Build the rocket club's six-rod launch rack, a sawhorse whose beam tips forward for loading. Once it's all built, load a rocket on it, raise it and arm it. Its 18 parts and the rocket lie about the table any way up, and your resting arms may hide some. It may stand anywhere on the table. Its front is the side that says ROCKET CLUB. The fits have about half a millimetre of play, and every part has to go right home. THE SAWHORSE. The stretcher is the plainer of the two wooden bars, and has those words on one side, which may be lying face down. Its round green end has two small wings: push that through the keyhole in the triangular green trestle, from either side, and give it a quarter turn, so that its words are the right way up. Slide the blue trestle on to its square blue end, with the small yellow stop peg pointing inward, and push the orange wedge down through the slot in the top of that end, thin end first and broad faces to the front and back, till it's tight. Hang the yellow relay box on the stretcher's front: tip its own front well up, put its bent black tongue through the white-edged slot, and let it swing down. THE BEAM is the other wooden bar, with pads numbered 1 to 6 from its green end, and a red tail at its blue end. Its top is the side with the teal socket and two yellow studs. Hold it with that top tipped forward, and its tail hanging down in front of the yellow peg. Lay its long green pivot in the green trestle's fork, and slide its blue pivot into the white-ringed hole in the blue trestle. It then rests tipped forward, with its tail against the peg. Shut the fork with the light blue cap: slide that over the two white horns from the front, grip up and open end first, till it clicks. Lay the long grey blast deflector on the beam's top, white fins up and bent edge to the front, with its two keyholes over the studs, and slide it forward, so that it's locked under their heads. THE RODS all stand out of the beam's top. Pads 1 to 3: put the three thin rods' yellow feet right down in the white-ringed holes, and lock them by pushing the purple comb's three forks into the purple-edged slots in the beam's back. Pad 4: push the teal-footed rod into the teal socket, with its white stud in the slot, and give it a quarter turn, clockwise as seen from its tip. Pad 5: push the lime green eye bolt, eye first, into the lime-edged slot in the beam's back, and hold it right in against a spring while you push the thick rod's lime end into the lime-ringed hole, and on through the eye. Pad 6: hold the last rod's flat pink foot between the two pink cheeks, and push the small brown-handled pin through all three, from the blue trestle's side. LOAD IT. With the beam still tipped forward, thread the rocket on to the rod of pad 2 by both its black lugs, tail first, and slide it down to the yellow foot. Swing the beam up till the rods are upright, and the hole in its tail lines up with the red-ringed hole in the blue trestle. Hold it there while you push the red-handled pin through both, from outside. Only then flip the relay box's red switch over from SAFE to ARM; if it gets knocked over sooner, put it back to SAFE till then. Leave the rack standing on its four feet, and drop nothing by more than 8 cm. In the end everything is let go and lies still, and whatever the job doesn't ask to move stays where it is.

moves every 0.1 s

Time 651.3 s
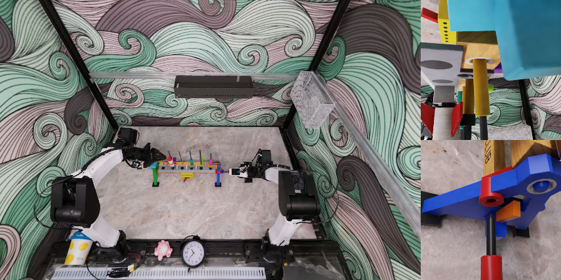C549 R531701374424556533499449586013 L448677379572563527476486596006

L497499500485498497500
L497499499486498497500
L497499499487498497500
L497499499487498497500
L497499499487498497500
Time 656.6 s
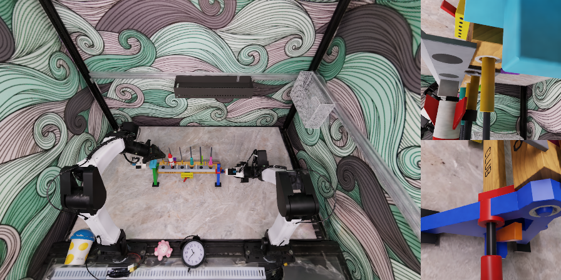C549 R526701374423556532499449586013 L447677380574566516474506596006

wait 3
R498500499
R496500499
R493500499
R492500500
R492500500
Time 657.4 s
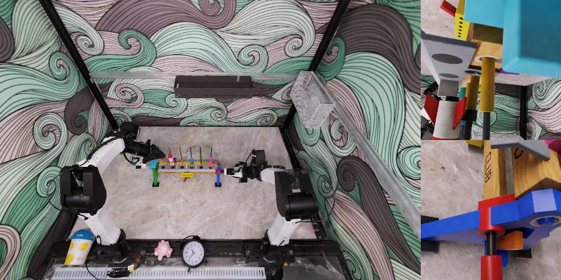C549 R524701374423555532499449586013 L447677380574566516474506596006

R493500500
R493500500
R493500500
R495500500
R497500500
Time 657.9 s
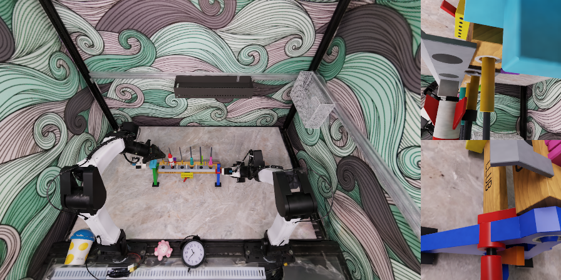C549 R522701374423555531499450586013 L447677380574566516474506596006

hold
hold
hold
R498500500
R496500500
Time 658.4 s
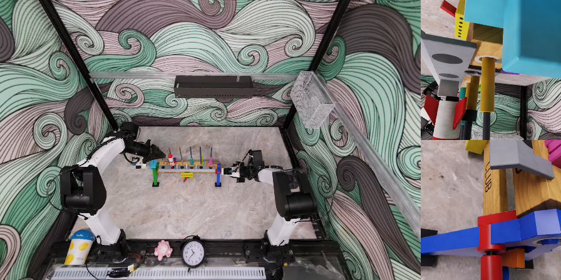C549 R521701374423555531499450587013 L447677380574566516474506596006

R494500500
R493500500
R495500500
R495500500
R495500500
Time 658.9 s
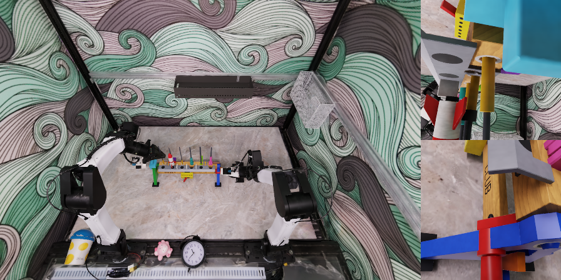C549 R520701374423555532500451587013 L447677380574566516474506596006

R495500500
R495500500
R495500500
R496500500
R496500500
R495500500
R495500500
R496500500
R496500500
R496500500
R499500501501500499490
R502500501500501500490
R501500501500500500527 L500500500500500500519
R501500500500500500527 L500500500501500500519
R501500501500500500522 L500501500500500500511
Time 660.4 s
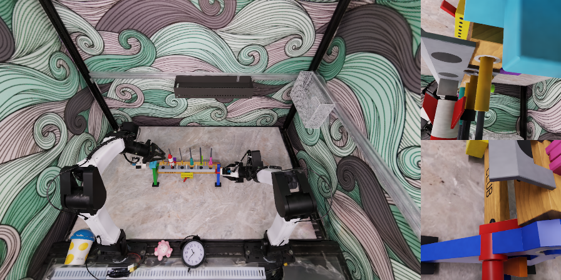C549 R520701374423555531500451587038 L447677380574566516474506596024

R503500502
R504500502
R504500502
R513498501 L494495498
R519496500 L488490497
R522495498 L485487496
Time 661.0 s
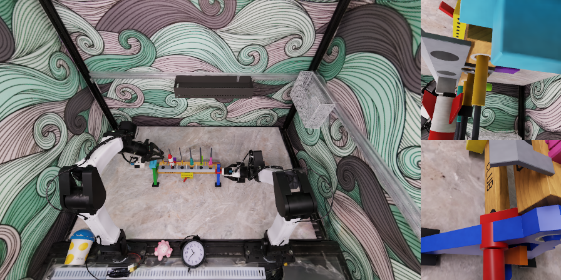C549 R523702374423555531501452588039 L444675381573566517473505596024

R515494498 L490489495
R511491497 L494491492
R510489498 L496491492
R511488500 L495490494
R511486501503500500500 L495490494
